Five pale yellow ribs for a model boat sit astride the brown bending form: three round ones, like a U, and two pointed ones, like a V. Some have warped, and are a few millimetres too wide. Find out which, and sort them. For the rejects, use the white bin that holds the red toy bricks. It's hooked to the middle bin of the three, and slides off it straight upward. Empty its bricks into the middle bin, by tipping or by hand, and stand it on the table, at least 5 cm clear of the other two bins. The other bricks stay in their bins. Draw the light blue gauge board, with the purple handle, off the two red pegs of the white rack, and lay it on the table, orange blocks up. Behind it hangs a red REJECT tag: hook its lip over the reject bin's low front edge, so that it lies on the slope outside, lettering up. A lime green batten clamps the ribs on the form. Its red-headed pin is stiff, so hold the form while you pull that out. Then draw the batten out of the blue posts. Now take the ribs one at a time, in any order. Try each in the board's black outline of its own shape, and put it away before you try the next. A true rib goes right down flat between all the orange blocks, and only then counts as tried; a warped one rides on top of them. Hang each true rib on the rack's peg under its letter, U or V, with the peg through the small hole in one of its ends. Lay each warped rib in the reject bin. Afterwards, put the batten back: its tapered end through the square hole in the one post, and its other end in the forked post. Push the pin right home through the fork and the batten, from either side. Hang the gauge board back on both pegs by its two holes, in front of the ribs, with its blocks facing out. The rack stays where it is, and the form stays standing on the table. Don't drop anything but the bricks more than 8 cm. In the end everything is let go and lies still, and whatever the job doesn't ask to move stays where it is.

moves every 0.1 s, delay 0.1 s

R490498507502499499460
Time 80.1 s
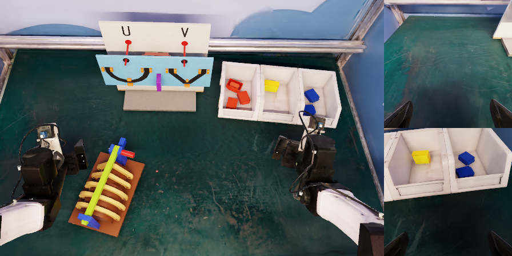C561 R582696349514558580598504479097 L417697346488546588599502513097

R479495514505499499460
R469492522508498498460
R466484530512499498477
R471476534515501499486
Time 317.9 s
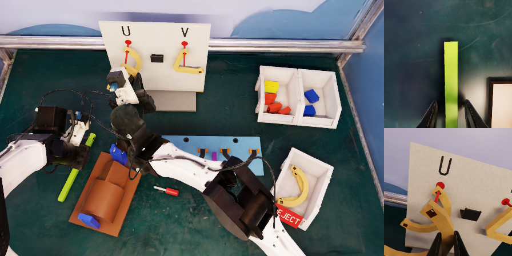C561 R469662379500499600597475500013 L427710342510594534596500472035

R501504501
R501504501
R500504500
R500504500
R500503500
R500502500
hold
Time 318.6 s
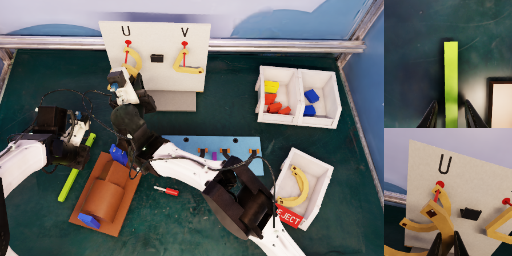C561 R469663379500500600597475500013 L427710342510594534596500472035

hold
R500502500
R500502500
R500502500
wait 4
R500501501
R501501502
R501500503
R501499503
R500498503500500500490
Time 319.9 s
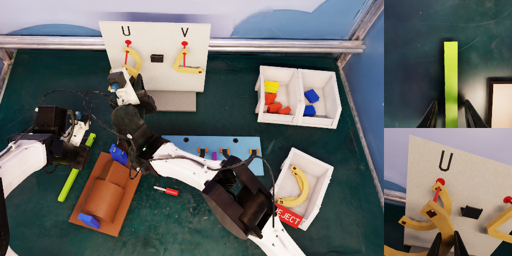C561 R469664380500500600597474500013 L427710342510594534596500472035

R500498504
R501498505
R501498505
R501499507
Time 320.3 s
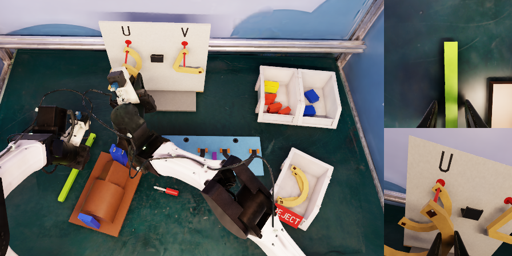C561 R469664380500500600597475500013 L427710342510594534596500472035

R501499509
R501499509
R501499509
R501499509
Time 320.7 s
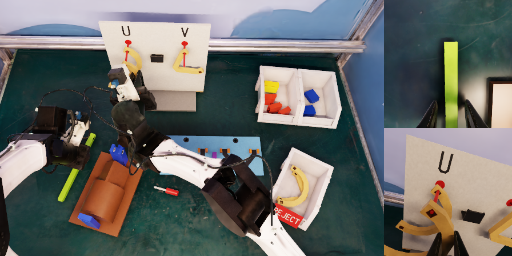C561 R469664383500500600597475500013 L427710342510594534596500472035

R501499509
R501499510
R501499510
R501499509
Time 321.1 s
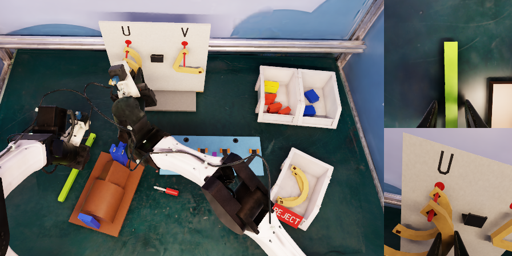C561 R469664385500500600597475500013 L427710342510594534596500472035

R501499509
R501499509
R501499509
R501499509
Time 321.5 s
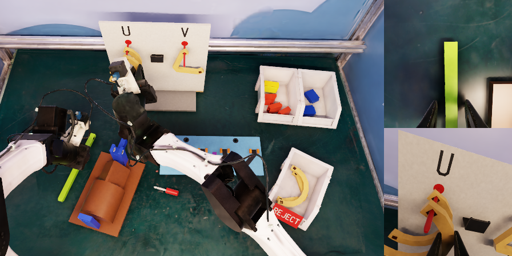C561 R469664388500500600597474500013 L427710342510594534596500472035

R500499509
R501500509
R501499506
R501500503
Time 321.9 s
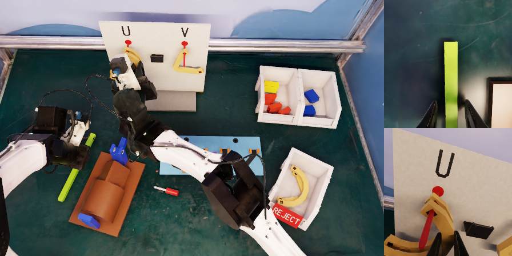C561 R469664390500500600597475500013 L427710342510594534596500472035

R501500502
R501500502
hold
R501500502
hold
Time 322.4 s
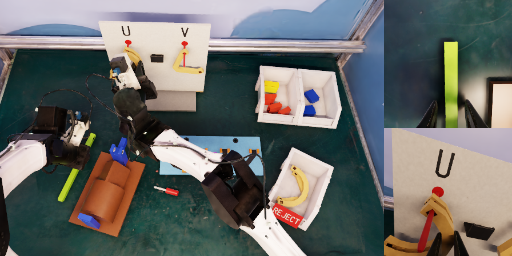C561 R469664391500500600597474500013 L427710342510594534596500472035

hold
hold
hold
R500500500500500500522 L500500500500500500465
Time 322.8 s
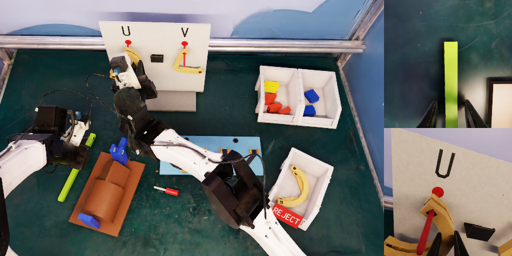C561 R469664391500500600597474500013 L427710342510594534596500472035

R500499500500500500522 L500500500500500500465
R500500500500500500518 L500500500500500500486
L500500500500500500488
R498497498 L500500500500500500488
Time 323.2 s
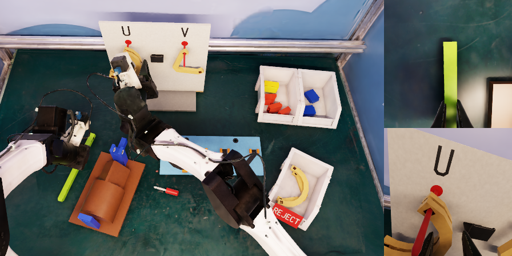C561 R470664391500501600597474500033 L428710342510594534596500472013

R498497498 L500500500500500500488
R498497499
R498497499
R497498485
R495499471
